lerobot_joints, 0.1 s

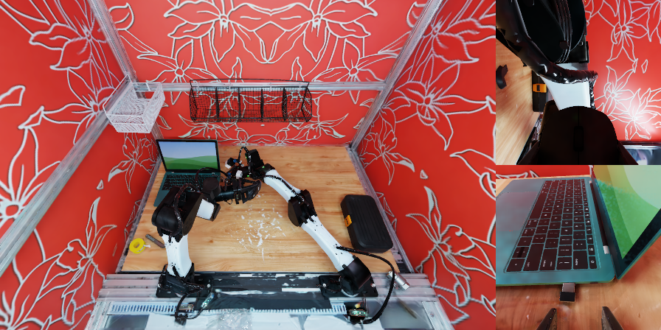R joints 34 177 166 -25 -47 -28, 498 175 24, 4 91 -41, 100 -5 -1, 34. L joints -17 110 39 77 62 -100, 331 40 166, 17 -98 4, 6 5 100, 58. Camera -137 67 870, 65 0 -76, 0 -100 0
{"right_j1.pos": 34.0, "right_j2.pos": 177.1, "right_j3.pos": 165.7, "right_j4.pos": -24.9, "right_j5.pos": -47.4, "right_j6.pos": -28.2, "right_grip.pos": 35, "left_j1.pos": -17.1, "left_j2.pos": 109.7, "left_j3.pos": 38.9, "left_j4.pos": 76.6, "left_j5.pos": 62.1, "left_j6.pos": -99.5, "left_grip.pos": 60}

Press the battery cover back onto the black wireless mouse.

{"right_j1.pos": 32.5, "right_j2.pos": 169.7, "right_j3.pos": 150.9, "right_j4.pos": -19.4, "right_j5.pos": -49.0, "right_j6.pos": -30.5, "right_grip.pos": 35, "left_j1.pos": -17.1, "left_j2.pos": 109.7, "left_j3.pos": 38.9, "left_j4.pos": 76.6, "left_j5.pos": 62.1, "left_j6.pos": -99.5, "left_grip.pos": 18}
